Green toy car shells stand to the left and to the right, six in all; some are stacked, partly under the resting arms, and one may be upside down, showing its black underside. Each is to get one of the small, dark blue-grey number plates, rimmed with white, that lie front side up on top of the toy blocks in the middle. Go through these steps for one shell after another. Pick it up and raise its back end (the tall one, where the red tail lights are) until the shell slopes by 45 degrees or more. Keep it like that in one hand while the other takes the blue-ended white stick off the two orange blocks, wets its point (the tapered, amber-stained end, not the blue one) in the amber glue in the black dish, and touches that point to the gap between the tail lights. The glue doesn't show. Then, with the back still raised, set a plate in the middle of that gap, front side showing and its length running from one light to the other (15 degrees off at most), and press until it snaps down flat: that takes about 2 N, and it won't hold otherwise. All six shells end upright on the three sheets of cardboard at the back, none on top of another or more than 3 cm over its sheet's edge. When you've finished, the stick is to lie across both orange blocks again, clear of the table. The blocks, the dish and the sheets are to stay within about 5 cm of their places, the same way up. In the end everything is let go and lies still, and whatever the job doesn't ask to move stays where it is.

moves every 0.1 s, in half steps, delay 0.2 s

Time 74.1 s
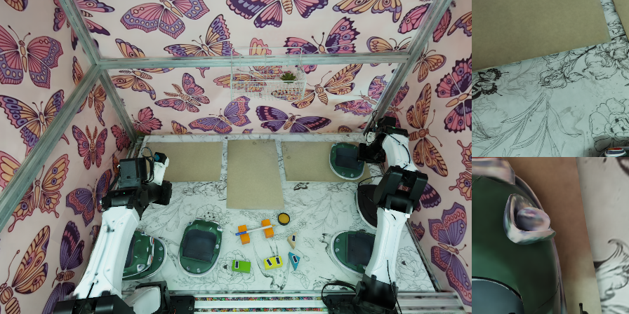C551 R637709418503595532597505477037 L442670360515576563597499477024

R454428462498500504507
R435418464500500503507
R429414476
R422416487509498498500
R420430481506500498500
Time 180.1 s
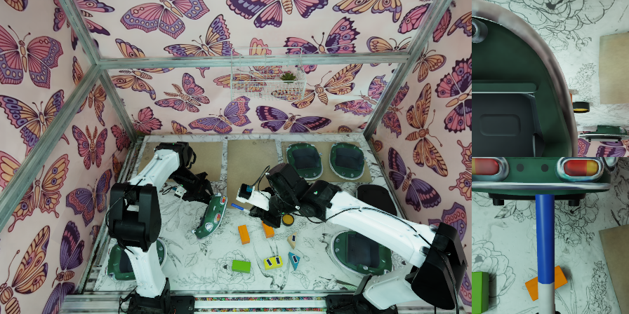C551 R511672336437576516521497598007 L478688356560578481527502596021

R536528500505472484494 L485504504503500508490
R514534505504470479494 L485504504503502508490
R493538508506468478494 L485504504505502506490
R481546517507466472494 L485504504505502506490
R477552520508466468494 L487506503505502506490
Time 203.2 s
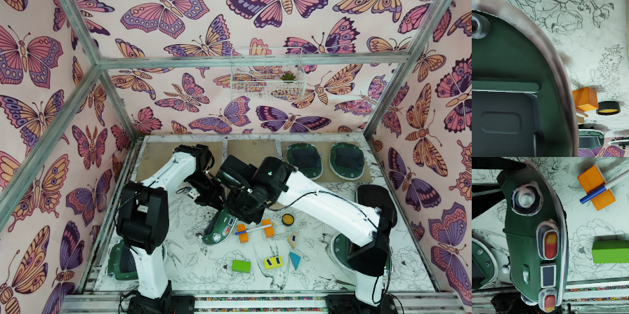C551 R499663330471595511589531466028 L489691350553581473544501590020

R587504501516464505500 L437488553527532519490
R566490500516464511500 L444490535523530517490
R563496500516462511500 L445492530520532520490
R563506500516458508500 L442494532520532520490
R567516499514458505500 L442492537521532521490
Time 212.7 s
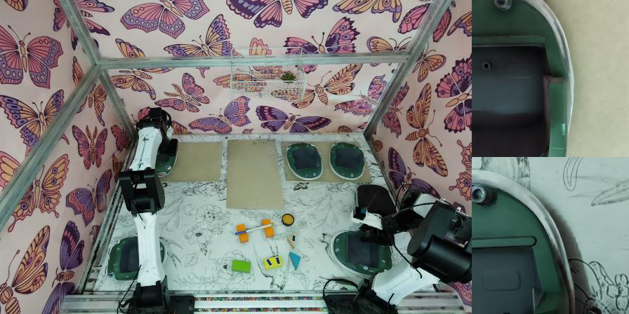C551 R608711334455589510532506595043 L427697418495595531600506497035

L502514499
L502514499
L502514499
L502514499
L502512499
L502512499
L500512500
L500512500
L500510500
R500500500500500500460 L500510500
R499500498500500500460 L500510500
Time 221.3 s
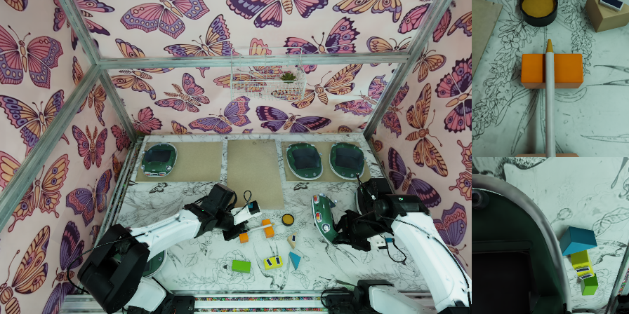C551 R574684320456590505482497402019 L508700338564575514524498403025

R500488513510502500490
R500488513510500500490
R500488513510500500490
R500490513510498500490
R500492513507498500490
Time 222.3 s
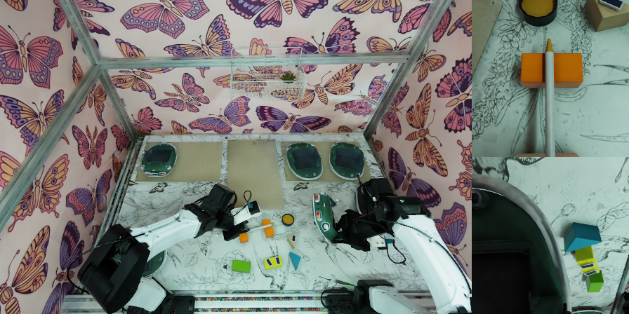C551 R573683321456589509480499402019 L508700338564575514524498403025

R501500502
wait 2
L511516504
L520530507
L529542511
L528544514
L525534516
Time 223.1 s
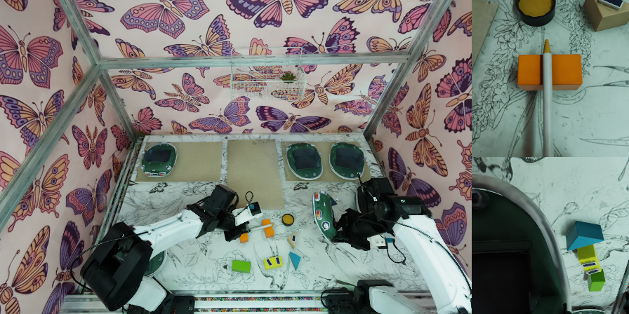C551 R573682321456589509479500402019 L510702338564576513523498403025

L518520514502494496500
L517516512502494496500
L516516511
L514522509
L512524509
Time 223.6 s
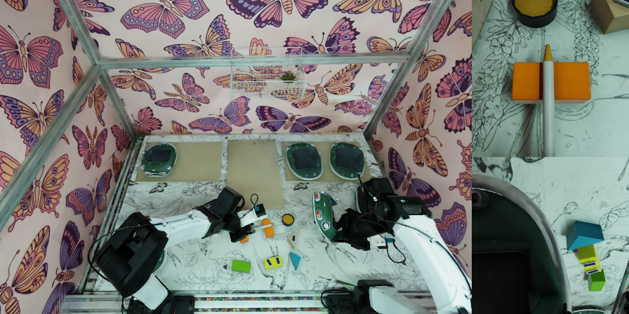C551 R573682321456589509479500402019 L514707339564576514523498403025

L513522507
L513520507
L512516506
L508512507
L505506506
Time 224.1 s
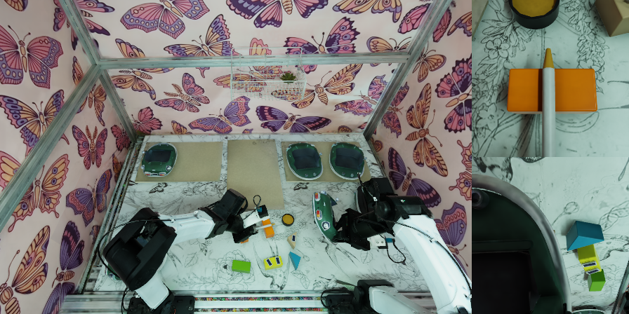C551 R573682321456589509479500402019 L516711340564576514524498403025

L502506506
L502506506
L501506504
L501506504
L500504503
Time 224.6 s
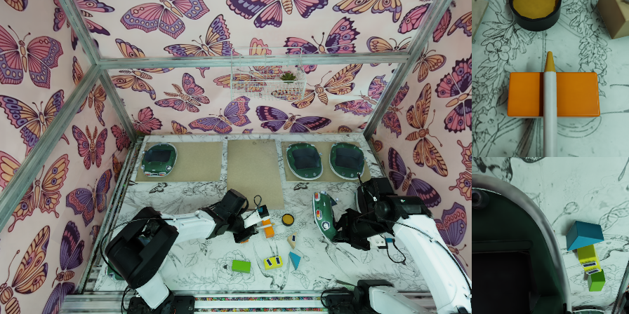C551 R573682321456589509479500402019 L517711340564576514524498403025

hold
hold
hold
hold
L499502498500500500475
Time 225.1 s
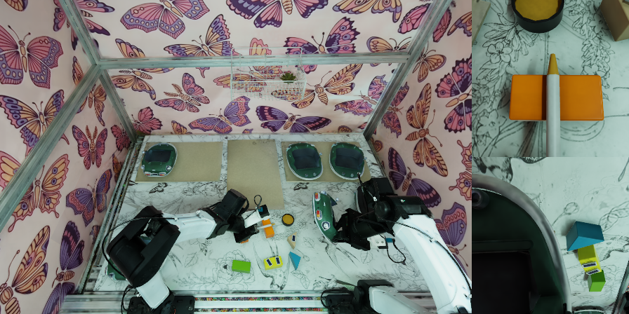C551 R573682321456589509479500402019 L517711341564575515525498403025

L499502498500502500475
L500502500500502500491
L500502500500502500494
L500502497500502500494
L500502497500502500494
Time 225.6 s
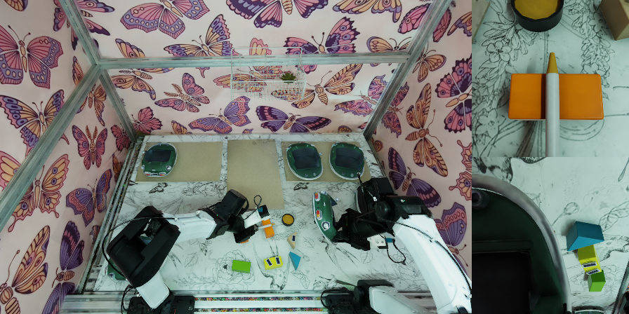C551 R573682321456589509479500402019 L517711341564575515525498403007

L505482496496498505494
L508464497494496509494
L515456496490486520494
L523450497488480530494
L528454501485472537494
L525468503480466543494
L518492504477462548494
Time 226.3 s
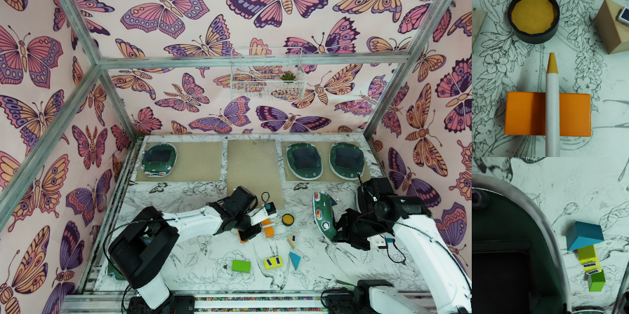C551 R573682321456589509479500402019 L521706340557581514528497404007

L513504500473462553494
L512500499476462554494
L513492500476462554494
L506492495478464550494
L500494493479466549494
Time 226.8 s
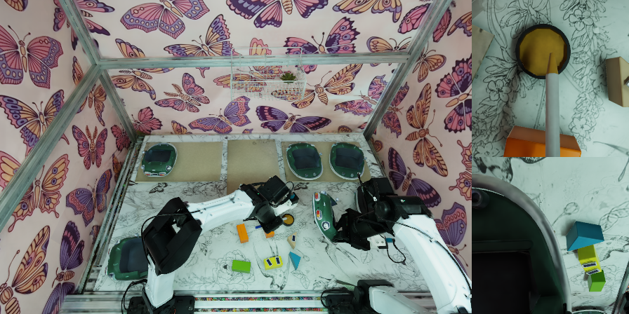C551 R573682321456589509479500402019 L533703343534593511545495411007

L479500486482474539494
L471508485488482530494
L465514484491486524494
L476510491495490516494
L486508498499494511494
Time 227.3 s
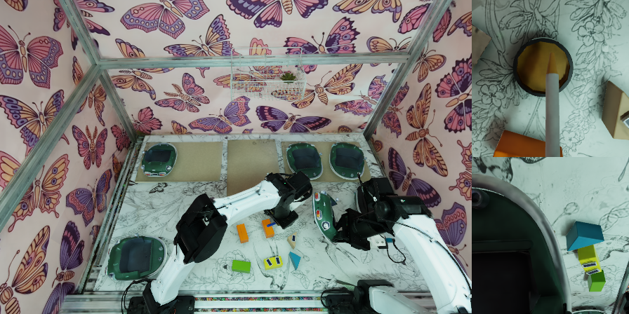C551 R573682321456589509479500402019 L537703343514599505558496418007

L492506499500496507494
L493504500502496506494
L494510499502498506494
L492514499502498506494
L490516497502498506494
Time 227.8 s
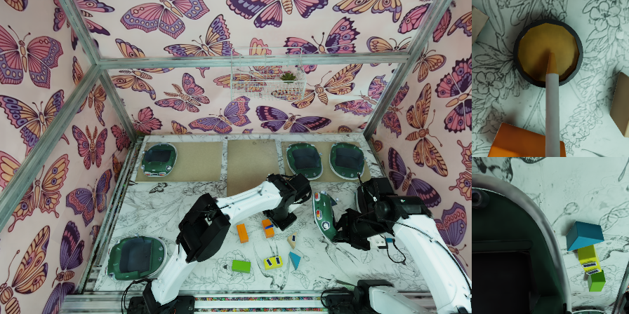C551 R573682321456589509479500402019 L536706342510599503560497420007

L490512497500498507494
L490508497502498506494
L489506496500498507494
L489506496500498507494
L489506496500498507494
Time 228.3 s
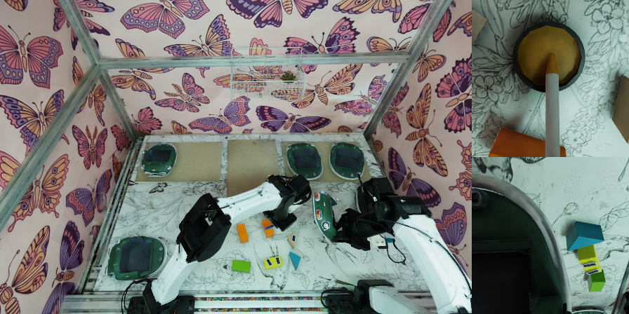C551 R573682321456589509479500402019 L536707343510599504560497420007

L489506496499498506494
L490506497
L490506497
L492506499
L492506499
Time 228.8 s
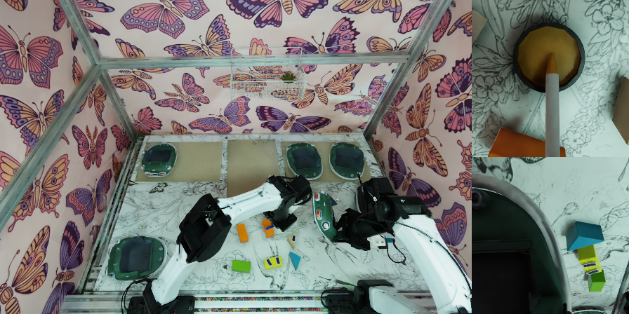C551 R573682321456589509479500402019 L536707343510599505560498420007

L492506499
L492506499
L493506498
L493506498
L493506498
L493506498
L493506498
L496494498
L497482500
L500460500
L500440500
L505420494499488496494
L508408484500478490494
L505402471499466483494
L506388462500456477494
L508374458500450470494
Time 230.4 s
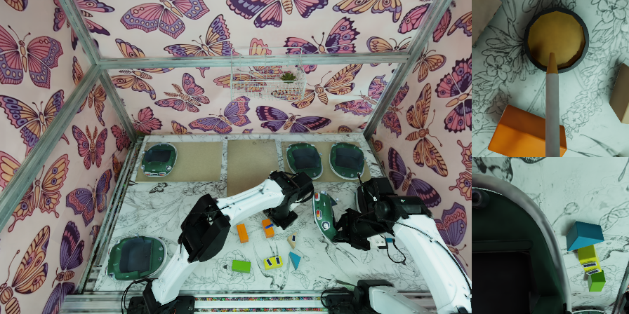C551 R573682321456589509479500402019 L534702341504600502567499426007

L506372455498446468494
L501382452496446468494
L498394448492444470494
L503398448490444470494
L511396449488444469494
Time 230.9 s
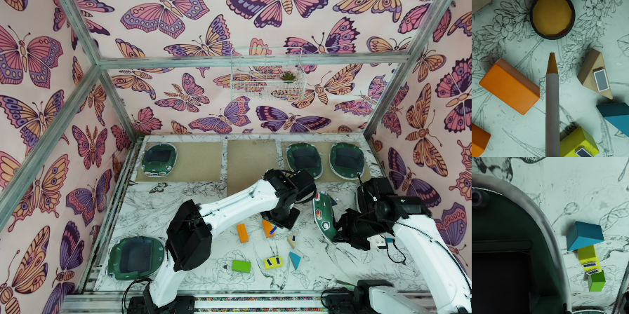C551 R573682321456589509479500402019 L533688334513599505585492448007

L518394448487446467494
L520394447486446468494
L521390446486446468494
L520382447486446465494
L516380445485444464494
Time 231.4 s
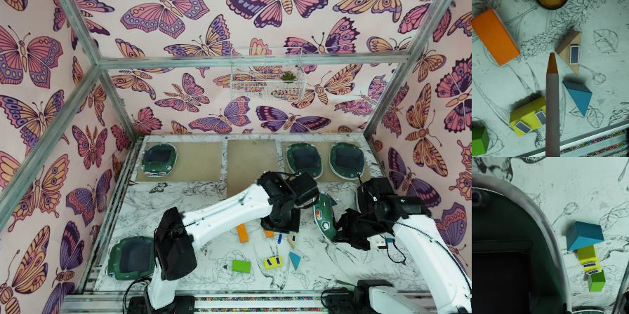C551 R573682321456589509479500402019 L534677324520598504596481479007

L510378444483444465494
L508398461487460470494
L506420475492476476494
L503440488495488481494
L503446490499496483494
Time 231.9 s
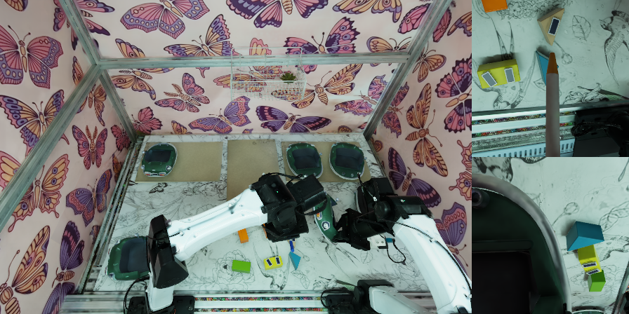C551 R573682321456589509479500402019 L536666316528596504595471510007

L505446494501498482494
L505446494501500482494
L504450495502502483494
L503462498502502486494
L502482499501502494494
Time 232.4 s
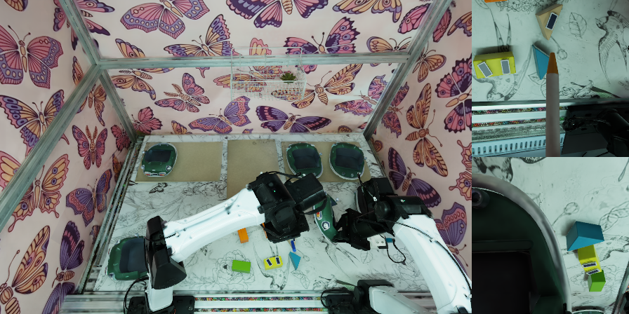C551 R573682321456589509479500402019 L537662315532595504594468515007

hold
R486510491498488501490 L503508500
R471520485498478501490 L503512500
R462528476498472501490 L503512500
R462534474498472501490 L501512502
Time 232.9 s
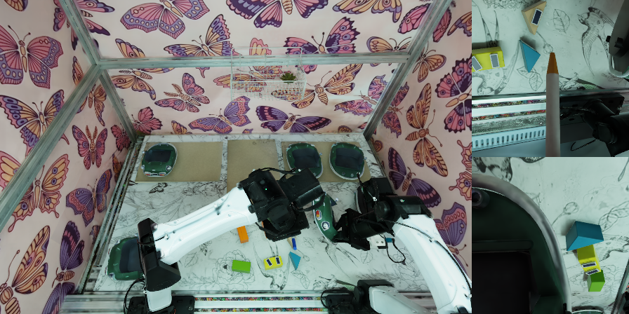C551 R572682321456589508481500402019 L537657314537593505592463515007

R469532476498476501490 L502512503
R475526481500480500490 L502512503
R481522485500484500490 L501510502
R485522484500486500490 L500506500
R487522483500488500490
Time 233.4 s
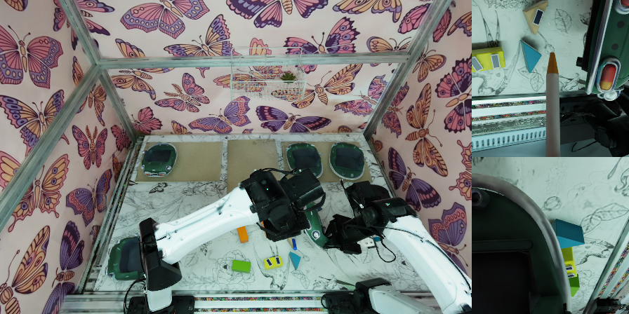C551 R566686317455589501497500400019 L537658314536593504592464515007

R488522481498488501490
R487520483500488500490
R489516486500490500490
R493512488500492500490
R498510491
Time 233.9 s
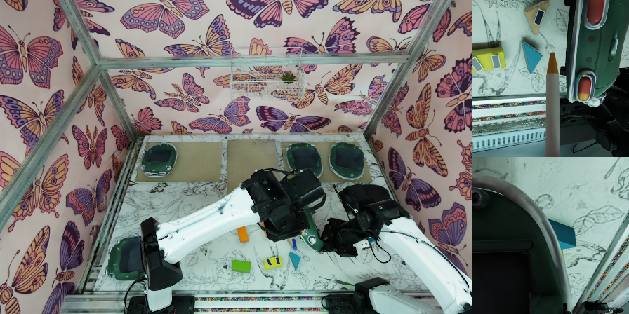C551 R563689315455589497506500400019 L537659314536593504592464515007

R501510492
R500510490
R500510490
R501508492
R501504494
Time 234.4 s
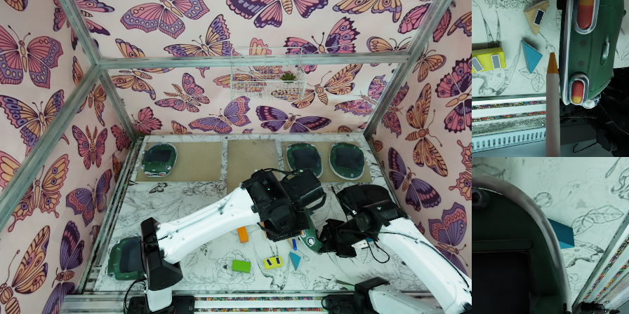C551 R563689315455589497506500400019 L537659314536593504592464515007

hold
hold
hold
hold
hold
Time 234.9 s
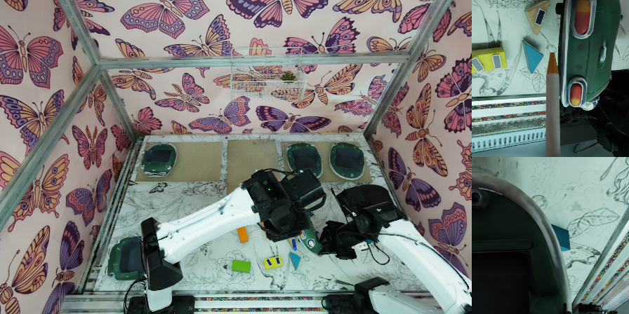C551 R563690314455589497507500400019 L537659314535594504592465515007

L515490493
L529484485
L532482486
L529496488500500500494
L520514493
L517522499
L518524501
L518524501
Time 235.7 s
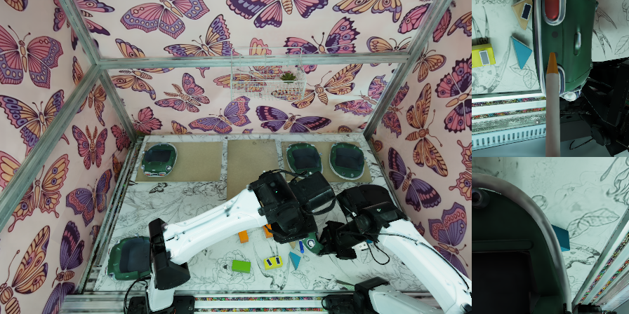C551 R563690314455589496507500400019 L541657312536593504592464512007

L518526501
L520526503
L521526501
L520524503
L517520502
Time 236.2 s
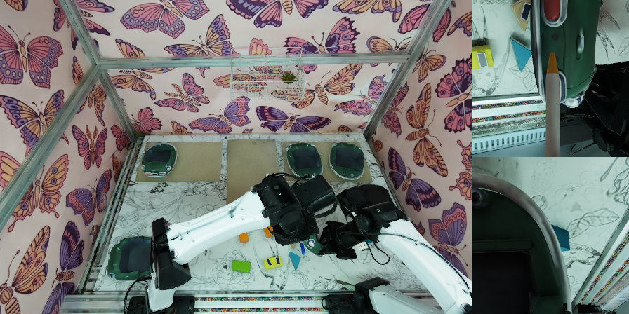C551 R563690314455589496507500400019 L542660312536593504593464512007

L516516501
L513512500
L510512500
L510512500
L510512500
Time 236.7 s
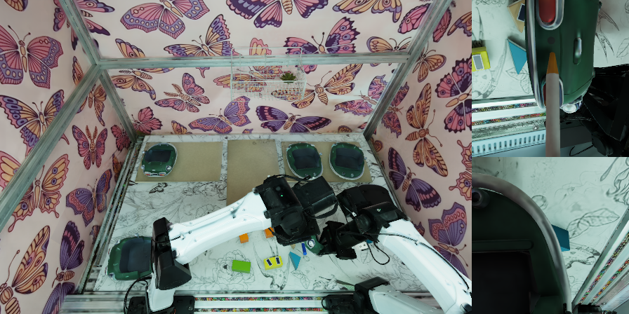C551 R563690314455589496507500400019 L543661312536593505592464512007

L509512498
L507508500
R497498502 L506506501
R497496502 L504504499
R496496501 L503504500
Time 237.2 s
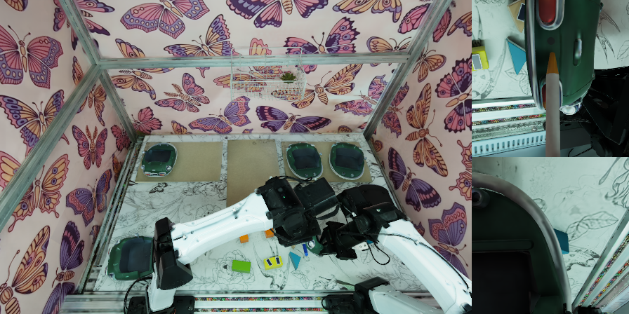C551 R563691314456590496507499400019 L544662312536593505592464513007

R494496502 L503504500
R494496502
R494496502
R494496502
R494496502
R494496502
R495496504 L496478511514496495494
R495496504 L491452522527490492494
R496496501 L479438531539486488494
R496496501 L466422538547486482494
R517494512500512500490 L456438541547498482494
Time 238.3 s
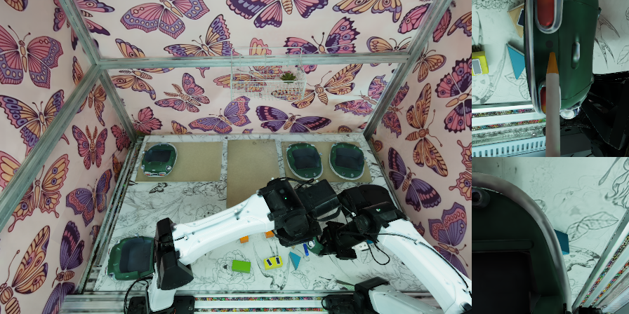C551 R563691314456590496507499400019 L545663313535593510592464513007

R539492525501526494490 L453454544543512484494
R557488535500536493490 L459482542540528487494
R564488534498538491490 L469500542538540491494
R549494518497526490490 L470506546538544491494
R531502501496514491490 L477502545540550490494
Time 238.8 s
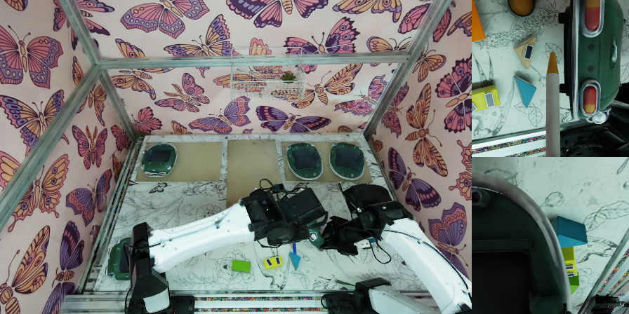C551 R565688319452587504496502400019 L538664317539589525592460500007

R518506491493506490490 L481498537539552488494
R516508491493504490490 L484494535537556486494
R516508491494504492490 L486496534537556486494
R517508492496504491490 L486498534537556486494
R515506493496504491490 L487500533537556486494
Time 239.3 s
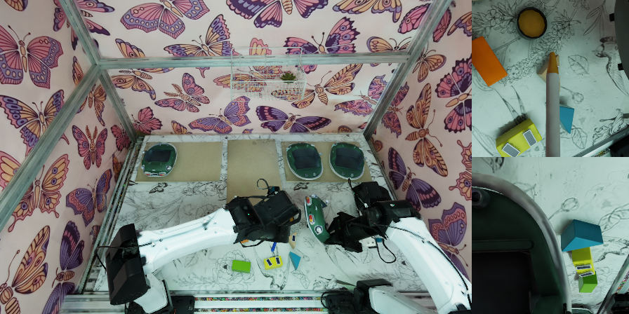C551 R568687321452587508488502401019 L531677324543586526588465469007

R512506496497502492490 L487498533537558486494
R510504497498502494490 L490498533539558488494
R507502500 L490498533540558487494
R504500502 L492498532540558487494
L490498530540558487494
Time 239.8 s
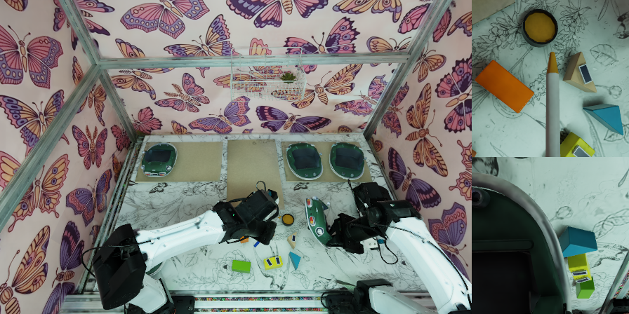C551 R570688320455589506487500401019 L525689330550584523575472440007

L492498532540560487494
L493502533540560487494
L492508532540560490494
L492518529538560491494
L494522525534554492494
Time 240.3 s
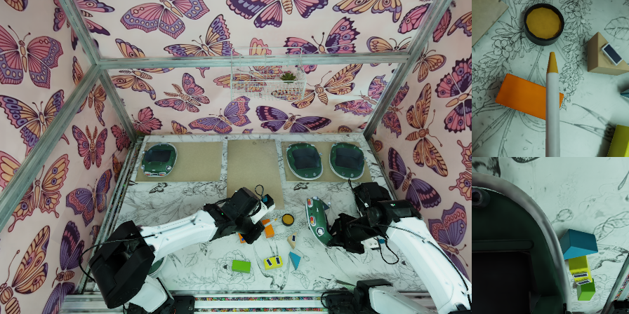C551 R570688320456589506487500401019 L519698335557580519552483416007

L497518520531546491494
L505500516526534491494
L510494510520524490494
L511492511516516488494
L507498510511510489494
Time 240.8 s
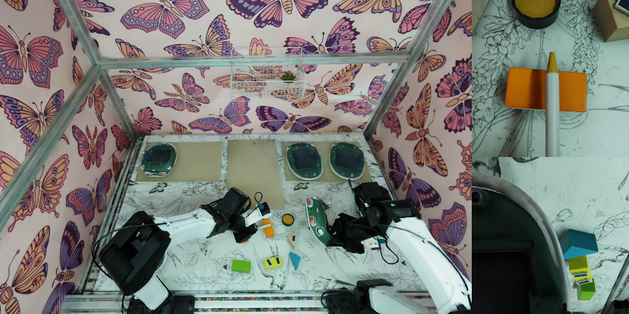C551 R570688320456589506487500401019 L516707338560579513529494405007

L504494509508506491494
L506490508508504491494
L507488510508504491494
L506492508507504492494
L505496506505504494494
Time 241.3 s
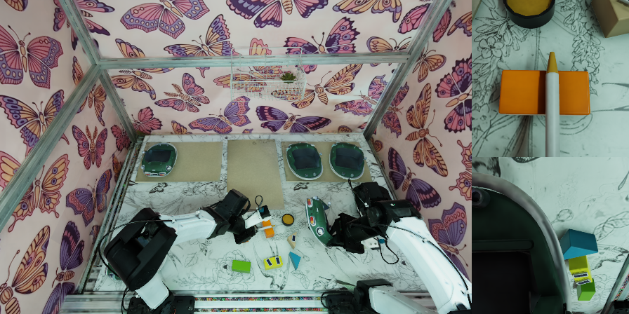C551 R570688320456589506487500401019 L517710339562577513525496403007

L505496506505502494494
L501494504504502495494
L498492504
L496494501
L496492501
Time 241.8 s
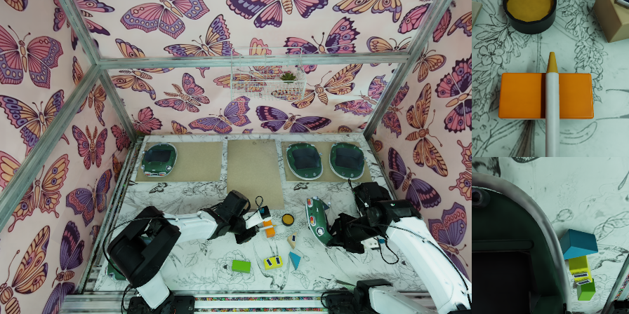C551 R570688320456589506487500401019 L518712339564575514524497403007

L496492501
L496494501
L496494501
L496494501
L496494501
L496494501
L496494501
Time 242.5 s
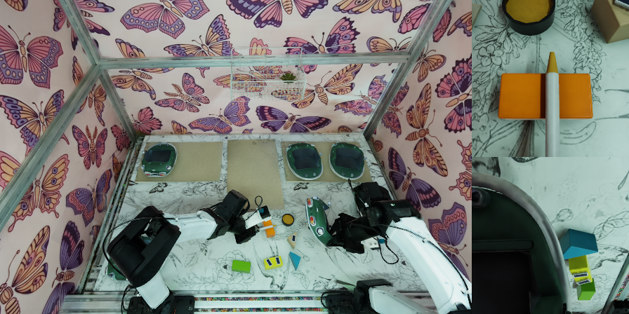C551 R570688320456589506487500401019 L518711339565575513523497403007

L498496501
L498494501
L501496502
L501496502
L502494503
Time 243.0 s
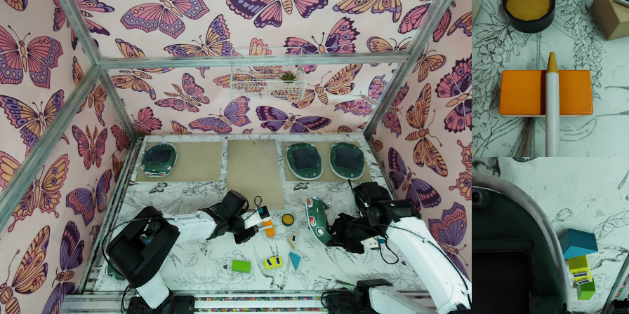C551 R570688320455589506487500401019 L517711339565575513523497403007

L504494502
L504494502
L504494502
L504494502
L504494502503500498518
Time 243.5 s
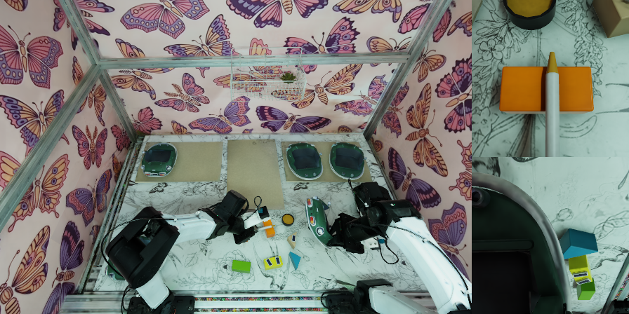C551 R570688320455589506487500401019 L517711339564576513524497403007

L504496502502500499518
L504496502502500499515
L504498502
L504498502
L504498502
L504474502
L504448502
L504432499500496500500
L504430499496490501500
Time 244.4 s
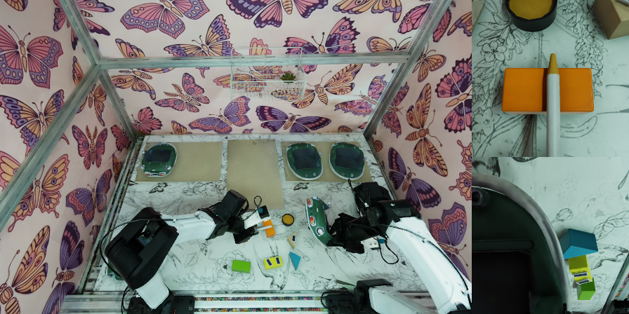C551 R570688320455589506487500401019 L517710339564575514524498403024

L502460486486476508500
L501490474477466513500
L500508467472456516500
L499510473472448516500
L500502480474442515500
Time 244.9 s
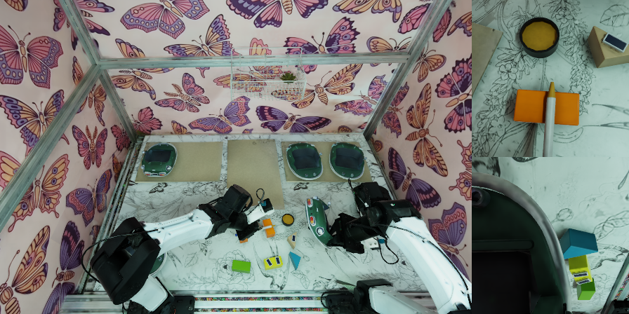C551 R570688320455589506487500401019 L519700338562576518532496405024

L501498484477440513500
L499498486477440513500
L495500484475440514500
L495504484475438517500
L494510482473438518500
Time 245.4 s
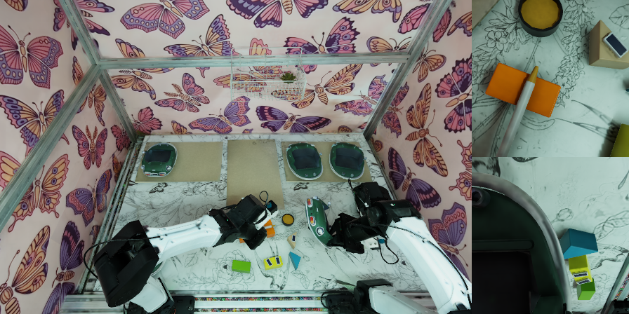C551 R570688320455589506487500401019 L521700332550583523558487420024

L491520479473438521500
L487526477471438522500
L486526475473438523500
L486522475474440522500
L485522474474440522500
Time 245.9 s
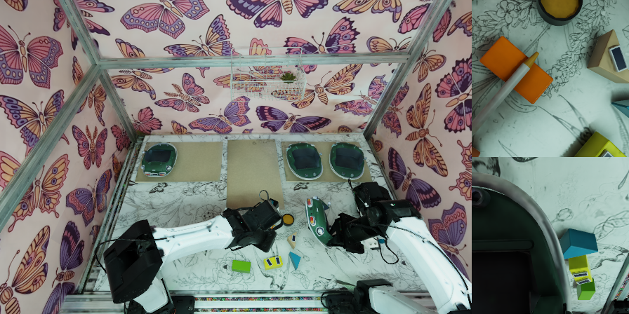C551 R570688320455589506487500401019 L524698327538589525582481445024

L484522472474440522500
L482522471474440525500
L482522471474440525500
L481522469475442527500
L480522467473442528500
